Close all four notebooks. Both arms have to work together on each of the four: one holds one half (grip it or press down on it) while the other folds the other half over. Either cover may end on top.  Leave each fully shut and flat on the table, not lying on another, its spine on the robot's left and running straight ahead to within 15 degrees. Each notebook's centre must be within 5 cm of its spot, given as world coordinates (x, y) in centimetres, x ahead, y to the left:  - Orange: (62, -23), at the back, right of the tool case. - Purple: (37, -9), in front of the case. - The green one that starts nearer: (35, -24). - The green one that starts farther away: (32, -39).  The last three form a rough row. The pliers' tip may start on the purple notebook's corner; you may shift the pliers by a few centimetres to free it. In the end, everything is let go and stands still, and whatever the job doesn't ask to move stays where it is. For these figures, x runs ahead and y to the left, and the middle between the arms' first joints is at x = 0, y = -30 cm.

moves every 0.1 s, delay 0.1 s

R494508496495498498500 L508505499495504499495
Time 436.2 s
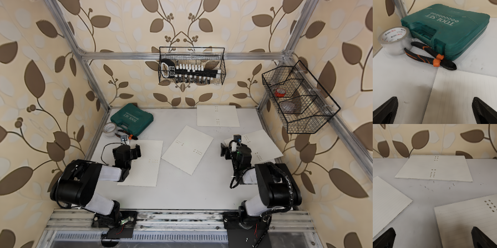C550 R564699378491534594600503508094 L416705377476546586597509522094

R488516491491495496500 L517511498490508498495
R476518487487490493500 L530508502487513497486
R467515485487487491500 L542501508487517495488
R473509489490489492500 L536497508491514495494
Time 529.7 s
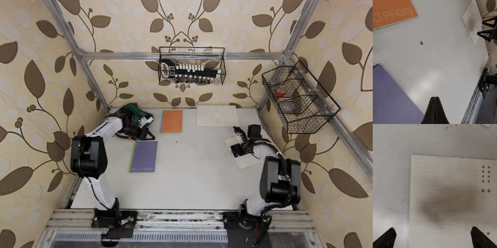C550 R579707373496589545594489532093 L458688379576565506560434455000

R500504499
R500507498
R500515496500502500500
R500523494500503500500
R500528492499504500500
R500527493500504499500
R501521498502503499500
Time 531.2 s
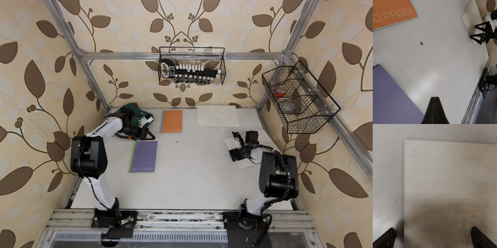C550 R579717372496589546595490529093 L458688379576565506560434455000

R501505496
R502505496
R501505495
R503504495
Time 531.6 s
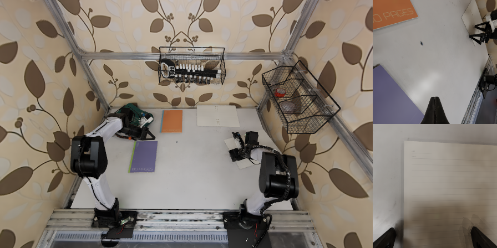C550 R579717372496588547595489528093 L458688379576565506560434455000

R505504495
R509503497
R510503498
R511503498
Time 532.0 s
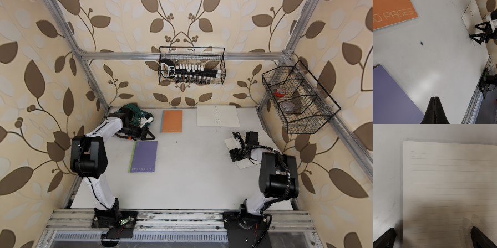C550 R580717372496588547595490528093 L458688379576565506560434455000

R512502499497500498500
R513502500497500497500
R514501500497500497500
R513501500497499497500
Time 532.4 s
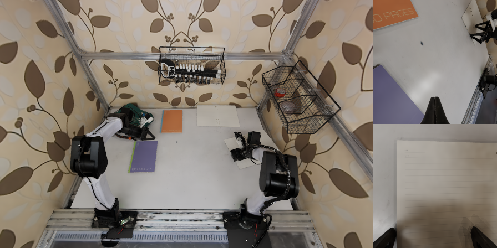C550 R581717373495588547596491527093 L458688379576565506560434455000

R513501500497499497500
R513501500498500496500
R513501499498501496500
R513500499498501495500
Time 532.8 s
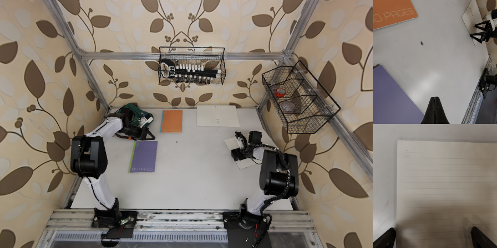C550 R582718373493588547595493529093 L458688379576565506560434455000

R513500499498501495500
R513500499498501495500
R513500499498501495500
R513500499498501495500
R512500499499502495500
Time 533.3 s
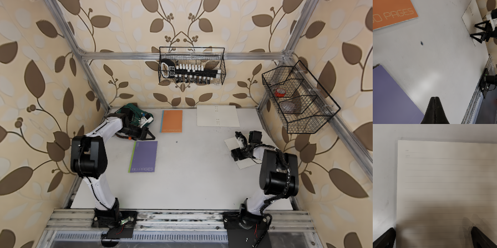C550 R582718373492588546595493530093 L458688379576565506560434455000

R512500499499502495500
R512500499499502495500
R512500499499502495500
R512500499500503495500
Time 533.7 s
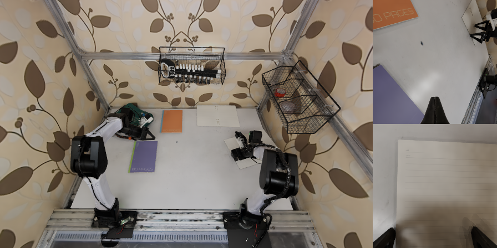C550 R582718373492589546595493531093 L458688379576565506560434455000

R512500499500503496500
R512500499500503496500
R512500499500503496500
R512500499500503495500
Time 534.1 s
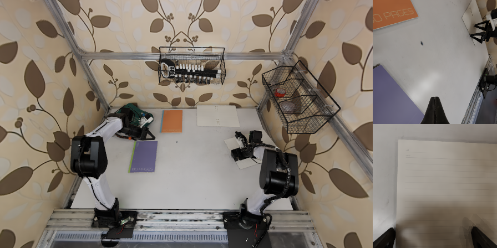C550 R582718373491589545595493531094 L458688379576565506560434455000

R512500500500503495500
R511499501500503495500
R511498502500503495500
R511498502500503495500
R511497502500503495500
R511497502500503495500
R511497502500503495500
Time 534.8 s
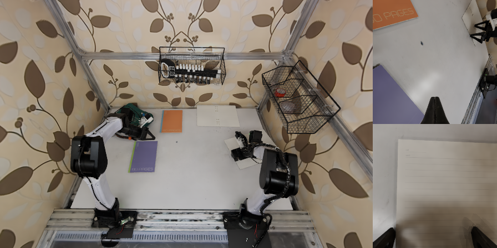C550 R582718373491589545595494531094 L458688379576565506560434455000

R511496502501503495500
R511496502501503495500
R511496503501503495500
R510495503501503495500
R510495503501503495500
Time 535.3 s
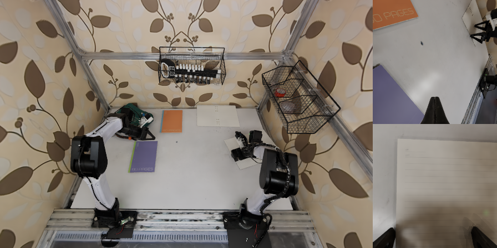C550 R582718372491589544595494531094 L458688379576565506560434455000

R510494503502503495500
R510493504502503495500
R510492504502503495500
R510487504502503494500
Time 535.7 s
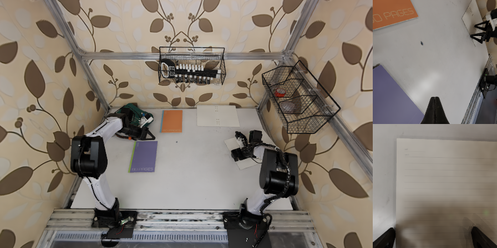C550 R582718372491590543595494531094 L458688379576565506560434455000

R510483505503503493500
R511476506504503491500
R512470508506503490500
R513463511508502487500
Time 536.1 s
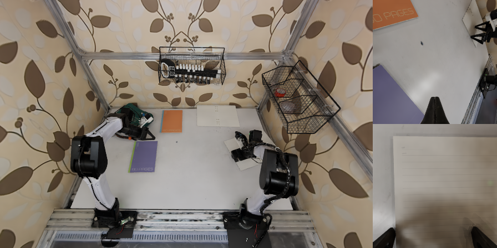C550 R582717370492591540595494531094 L458688379576565506560434455000

R514461513509502486500
R515461513510502483500
R516461513510503482500
R517463511510503480500
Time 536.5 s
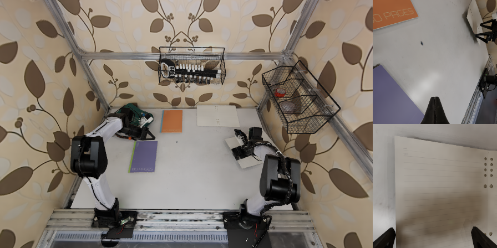C550 R582710371499590543594486532094 L458688379576565506560434455000

R518463511510503480500
R518465510510503479500
R518467509510503478500
R519470508510503476500
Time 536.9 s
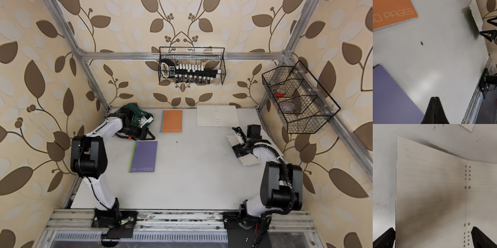C550 R584702373510587549591472531094 L458688379576565506560434455000

R519471508510503475500
R508483506510502475486
R484497504510497480486
R468508502510494483477
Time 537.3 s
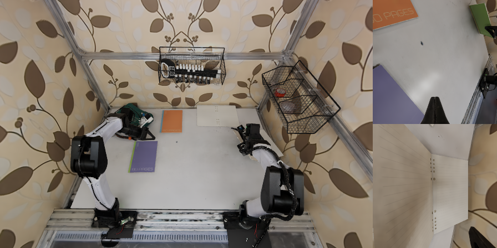C550 R594696373540576551579443523084 L458688379576565506560434455000

R465510504511493485484
R468506507513494487476
R471505509513494490484
R472506509512494493491
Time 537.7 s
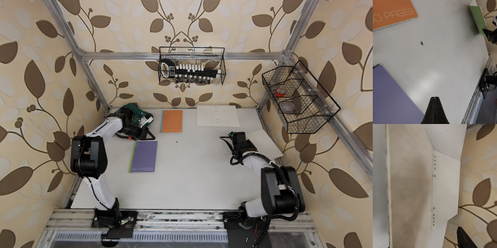C550 R589700370556562554562425522054 L458688379576565506560434455000

R475504509510493498500
R474504509509493500484
R473505509508492501484
R471509508507491501492
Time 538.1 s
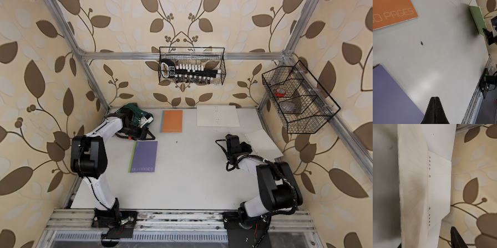C550 R588700370565551557552416517038 L458688379576565506560434455000

R471511506506491500500
R471511506506491500500
R473509507505491503500
R476506507505491506500
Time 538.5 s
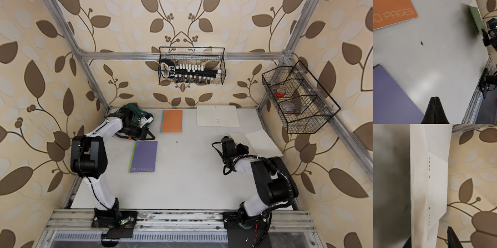C550 R586702370569544558544412515034 L458688379576565506560434455000

R477505508504491508500
R477506507504490508500
R476507507503490509500
R476508507503490509500
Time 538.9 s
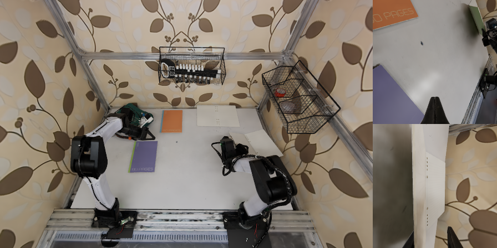C550 R586702370570542558542410513034 L458688379576565506560434455000

R478508507502491509500
R483507506501492509500
R488506505501494507500
R491505504500495506500
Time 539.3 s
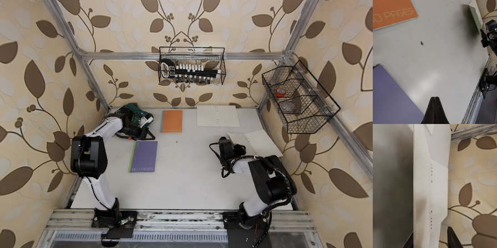C550 R582703371565543562545412514034 L458688379576565506560434455000

R494502503500497504500
R496501502500498502500
R498499501
hold
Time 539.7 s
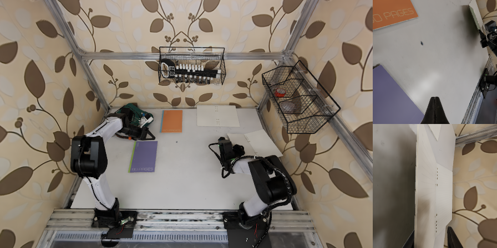C550 R580704372561546564548414516034 L458688379576565506560434455000

R501498500
R501498500
R501498500
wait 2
R501499500500500500467
R501499500500500500467
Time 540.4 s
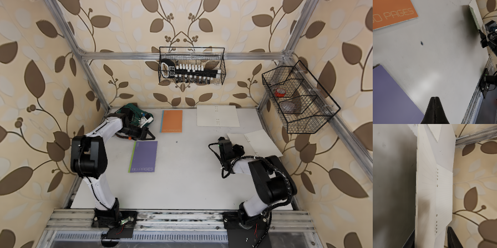C550 R580704372561546565548414516024 L458688379576565506560434455000

R501499500500500500487
hold
hold
hold
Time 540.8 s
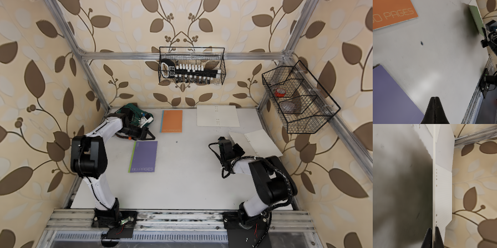C550 R580703372561545565548414515002 L458688379576565506560434455000

R497501494499500498499
R493500489499500497499
R481501481499497495499
R473502474499495494499
R478502476499497494499
R479502476500497495499
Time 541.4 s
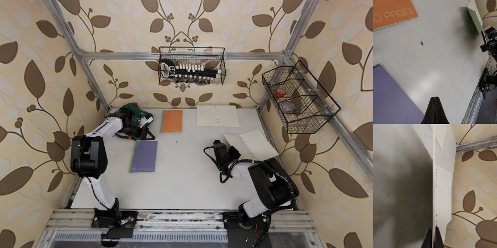C550 R572703368557544569545413519002 L458688379576565506560434455000

R478503474500496495499
R477503474500496495499
R475503474500494495499
R474503474500494495499
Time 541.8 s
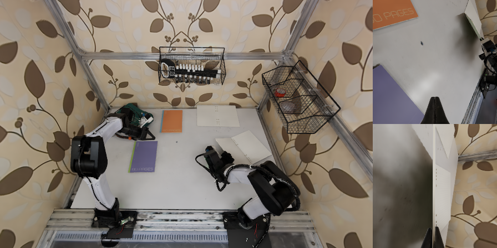C550 R561704362552543574541412523002 L458688379576565506560434455000

R476503475500494495499
R475502475500494495499
R473502476500494496499
R472501479500493496499
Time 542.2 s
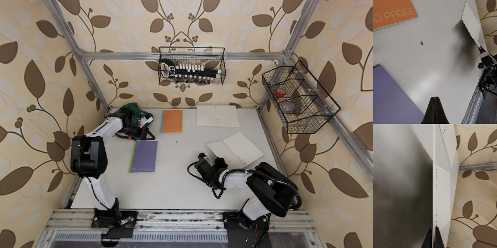C550 R551704355544541580536411526002 L458688379576565506560434455000

R471502480500493496499 L505501504499498500500
R471502480500493496499 L510503508497497500500
R471501481501493496499 L514504511496497500500
R469501481501492497499 L522506516495496501500
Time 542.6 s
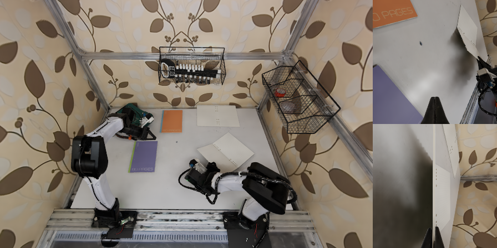C550 R538704349534542584534411530002 L459688379576565505561433457000

R469501481501492497499 L528508520494495501500
R469501482501491497499 L532508521493495501500
R468501483501491498499 L535509521492495501500
R469501484502492498499 L536510520491494501500
